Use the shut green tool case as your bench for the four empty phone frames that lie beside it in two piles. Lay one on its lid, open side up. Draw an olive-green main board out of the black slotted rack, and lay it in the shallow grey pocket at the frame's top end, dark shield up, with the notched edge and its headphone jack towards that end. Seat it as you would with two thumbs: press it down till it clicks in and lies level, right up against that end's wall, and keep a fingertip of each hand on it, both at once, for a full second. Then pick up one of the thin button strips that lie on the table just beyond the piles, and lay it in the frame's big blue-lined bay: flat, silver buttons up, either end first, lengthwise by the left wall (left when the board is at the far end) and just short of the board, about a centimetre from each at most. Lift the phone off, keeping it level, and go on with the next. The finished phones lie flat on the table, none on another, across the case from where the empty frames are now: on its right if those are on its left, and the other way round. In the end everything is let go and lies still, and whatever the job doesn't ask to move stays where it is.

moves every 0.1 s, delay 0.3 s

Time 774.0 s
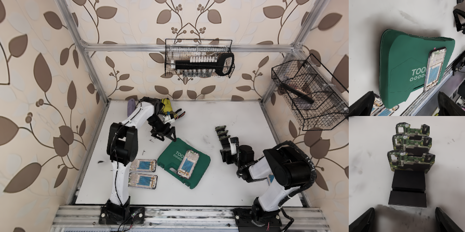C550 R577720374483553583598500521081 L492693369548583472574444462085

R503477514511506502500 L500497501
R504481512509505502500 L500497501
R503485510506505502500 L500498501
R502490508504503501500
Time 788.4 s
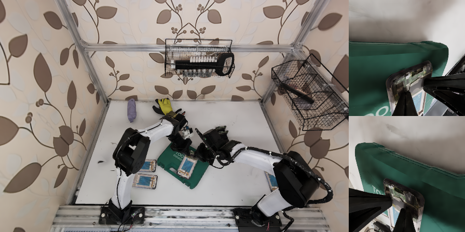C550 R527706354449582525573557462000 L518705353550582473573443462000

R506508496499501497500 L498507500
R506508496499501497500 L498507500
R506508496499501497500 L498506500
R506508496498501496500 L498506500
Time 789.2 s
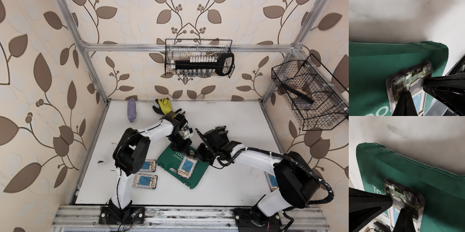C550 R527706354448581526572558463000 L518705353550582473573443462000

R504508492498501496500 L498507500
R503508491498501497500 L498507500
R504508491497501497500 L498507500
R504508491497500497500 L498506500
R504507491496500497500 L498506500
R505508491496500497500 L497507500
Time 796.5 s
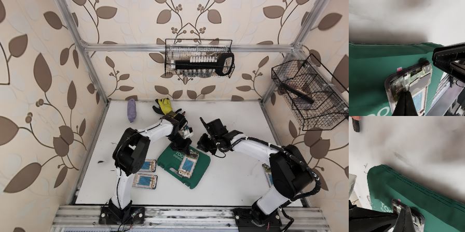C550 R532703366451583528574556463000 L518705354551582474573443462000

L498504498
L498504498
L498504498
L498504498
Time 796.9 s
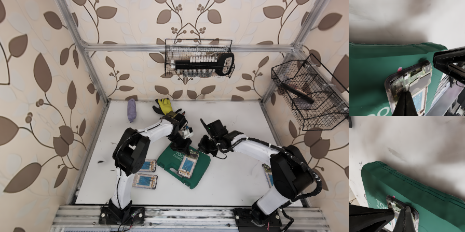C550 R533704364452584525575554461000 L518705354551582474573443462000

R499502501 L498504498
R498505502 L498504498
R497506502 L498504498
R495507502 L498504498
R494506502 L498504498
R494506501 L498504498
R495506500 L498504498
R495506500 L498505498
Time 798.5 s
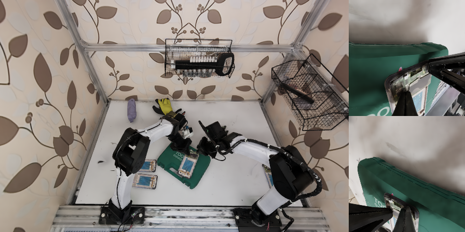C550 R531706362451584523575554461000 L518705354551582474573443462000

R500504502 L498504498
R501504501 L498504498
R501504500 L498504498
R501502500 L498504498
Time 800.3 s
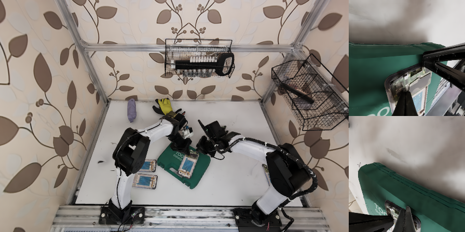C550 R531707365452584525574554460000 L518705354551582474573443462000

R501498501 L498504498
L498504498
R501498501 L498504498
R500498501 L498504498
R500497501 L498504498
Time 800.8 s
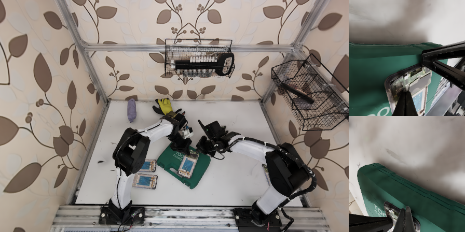C550 R531707365452584525574554461000 L518705354551582474573443462000

R499497501 L498504498
R498496501 L498504498
R498497501 L498504498
R498497501 L498504498
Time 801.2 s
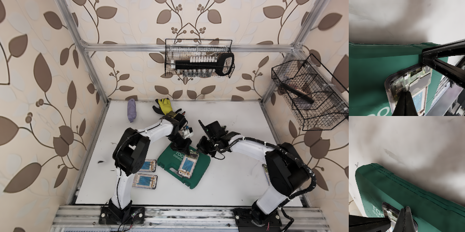C550 R532708365452584524575554461000 L518705354551582474573443462000

L498504498
L498504498
L498504498
L499504498
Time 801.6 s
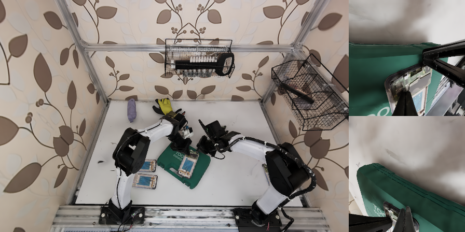C550 R531707365452584524575554461000 L518705354551582474573443462000

R499499499 L498504498
R499499497 L498504498
R498499496 L498504498
R498499495 L498504498
R499499495 L498504498
R498499493 L498504498
R498499493 L498504498
R499499494 L498504498
R501499495 L498504498
R501499495 L498504498
R501499495 L498504498
R501499495 L498504498
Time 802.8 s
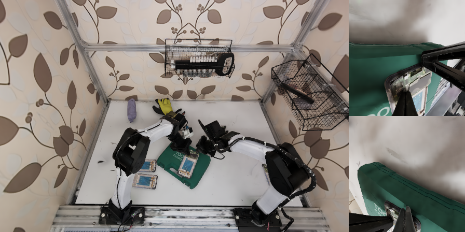C550 R531707365451584524575554461000 L518705354551582474573443462000

R501500495 L498504498
R500501496 L498504498
R500502497 L498504498
R500503498 L498504498
R500502498 L498504498
R500502498 L498504498
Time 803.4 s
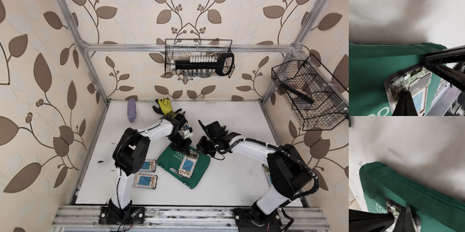C550 R531706364451584526574555461000 L518705354551582474573443462000

R500502498 L498504498
R500502498 L498504498
R500502498 L498504498
R500502498 L498504498
R500502498 L498504498
R500502498 L498504498
R501503498 L498504498
R501504498 L498504498
R501505499 L498504498
R502505499 L498504498
R502505498 L498504498
R501505496 L498504498
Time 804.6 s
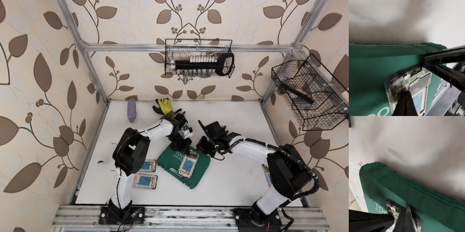C550 R531706364451583526574555461000 L518705354551582474573443462000

R501505496 L498504498
R501505495 L499504498
R501504493 L498504498
R500504492 L498504498
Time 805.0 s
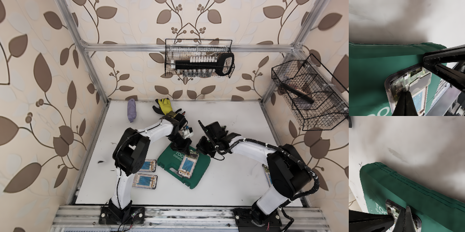C550 R531707364451583527574556462000 L518705354551582474573443462000

R500504492 L498504498
R500504492497499500500 L498504498
R501504492497499500500 L498504498
R500504492497499500500 L498504498
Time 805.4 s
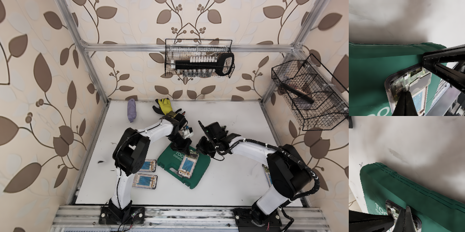C550 R530707364451583528574556462000 L518705354551582474573443462000

R500504493496499500500 L498504498
R500503493497499500500 L498504498
R500503494497499500500 L498504498
R500503494497499500500 L498504498
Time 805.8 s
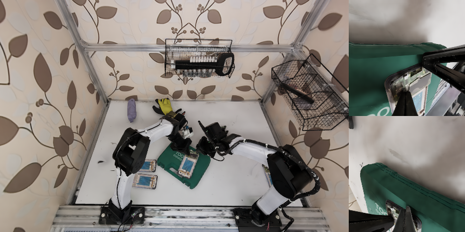C550 R530707364451583528573556462000 L518705354551582474573443462000

R500503494497498500500 L498504498
R500503494497498500500 L498504498
R500503494497499500500 L498504498
R500503494497499500500 L498504498
R500503495497499500500 L499504498
R500503495 L498504499
R500503495 L498504499
R500502495 L499504499
R500503495 L499504499
R500502496 L499504499
R500502496 L499504499
R500502496 L499504499
R500502496 L499504499
R500502496 L499504500
R500502496 L499504500
R500502497 L499504500
R500502497 L499504500
R502496498 L499491502499499501500
R503489499 L498479504499498501500
R505482502 L489470511500497501500
R506475511503501499500 L482461517501496499500
R501475516503500490519 L464459524500497496500
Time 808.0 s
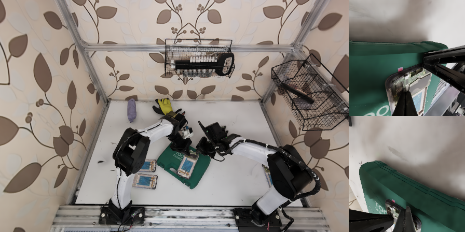C550 R530707362450583525573556461000 L518705354549583473574444463000

R495475521504498483519 L448460530500499493500
R488476525505496477534 L438464532501501492500
R491487524504495472521 L436467529501503492500
R498494521502496468530 L462472515501505491500
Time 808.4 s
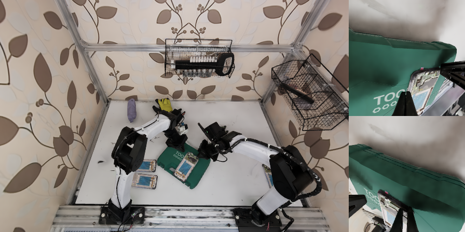C550 R531705354453588509578546457012 L509701359544586475580450467000

R502495520502496467520 L487474503501506491500
R504497521504497470523 L506475495502506491500
R505500522506497474513 L514474495502505490500
R510505524509500481507 L513474499503503490500
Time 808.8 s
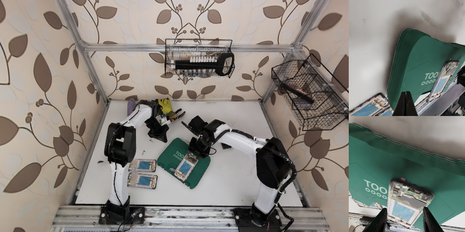C550 R523701353474596496590523463052 L487699370544586476581450470000

R510508528511501488500 L512475501503502490500
R509505532514502493500 L512477501503501491500
R505502536515503497500 L510481500502500492500
R503502536515503498500 L508485499501500494500
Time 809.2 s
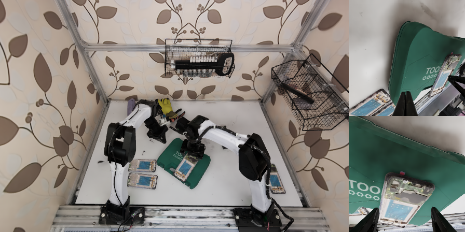C550 R522703349496599486595500469070 L487698369544586474580450467000

R502502536515503498500 L506487499502500495500
R502502536515503498500 L504489500502500497500
R502502536515503498500 L502493500
R500501533514502499500 L500498501
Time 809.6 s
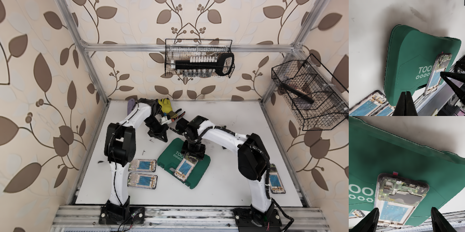C550 R523703349499599486595497470070 L489695369548584473577445466000

R499499530513502500500 L500501501
R498497525511501500500 L499502501
R498497518508501500500 L499502501
R498498510505500500500 L499503500
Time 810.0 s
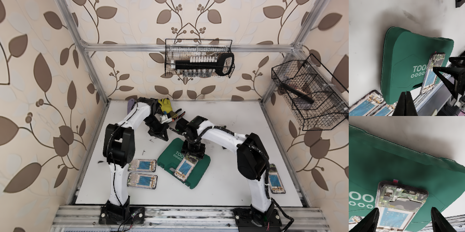C550 R524704352501600490595496469070 L490692369550583475575444465000

R500500503 L499503500
L499503500
R501501498 L499502500
R500501498 L499502500
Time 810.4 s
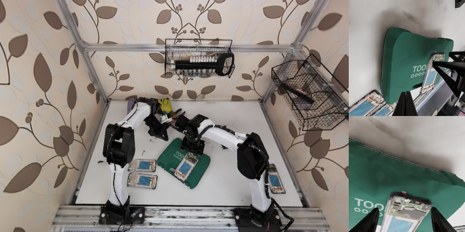C550 R523703358500600499595499468070 L490692369550583475575444465000

R500501498 L499502500
R500501498 L499502500
R500500498 L499502500
R500500498 L499502500
R500500498 L499502500
R500500498 L499502500
R501493496501502504473 L499502500
R502485493502504508473
R504486489506509517471
R503483487511513526485
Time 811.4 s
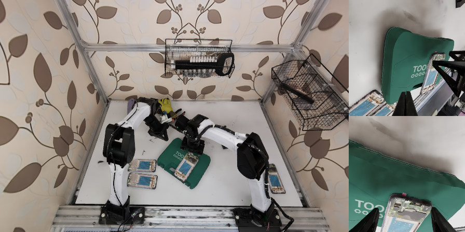C550 R523704358501600500595499468064 L490692369550583475575444465000

R500482489516516532478 L514505491500502500500
R492483495520517536485 L528508483500505500500
R486485500523518537478 L540511475500508500500
R485486502524518537485 L545509473501508499500
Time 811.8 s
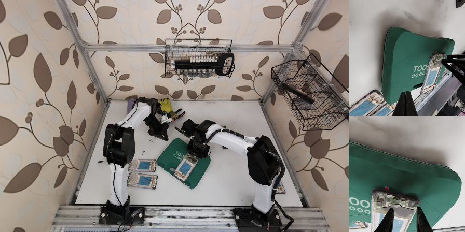C550 R529704351492600501591508460026 L490692369550583475575444465000

R482485508520513529500 L544506476502507499500
R479483515515508522500 L542505478502505499500
R477483518511503515500 L542504480502505498500
R482489512508501511500 L542506479501505499500
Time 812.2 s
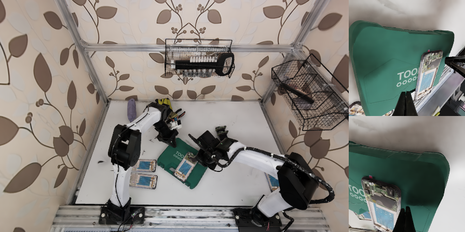C550 R532706345469593520577537449000 L502697360546583468571444457000

R488495506505500507500 L529510486
R491499502504499505500 L516514494
R492501501503499504500 L506518501
R492503501503499504500 L501522502499497500500
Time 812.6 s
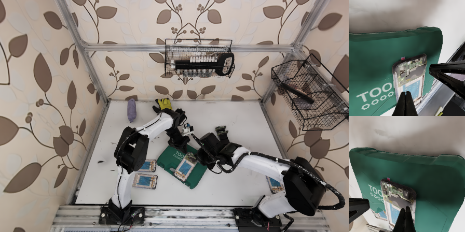C550 R529704349460586530569550448000 L515698352543583465566445450000

R492503501503499504500 L499522502499497500500
R492503501503499504500 L498521502
R493503500503499504500 L498518502
R494505499503498504500 L498517503
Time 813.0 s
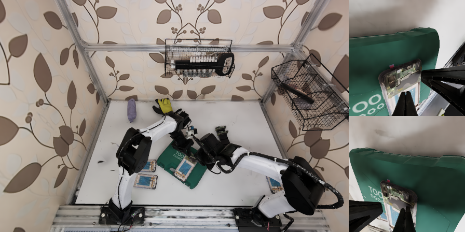C550 R528705349459586531568551448000 L518701350543583466565445448000

R496506498503498503500 L498514503
R497508497502498503500 L498511503
R498507496 L498509503
R499507495 L498509503498498501500
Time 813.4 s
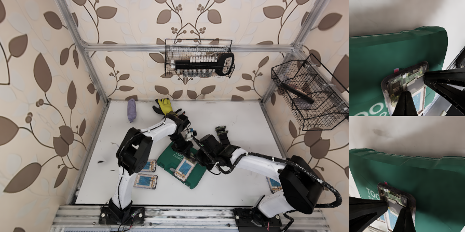C550 R528707350458585532568552448000 L518704350544583466565445448000

R500507494 L498509502498498501500
R500507493 L497509502498498501500
R501507493 L498509502498498501500
R501507493 L497509502
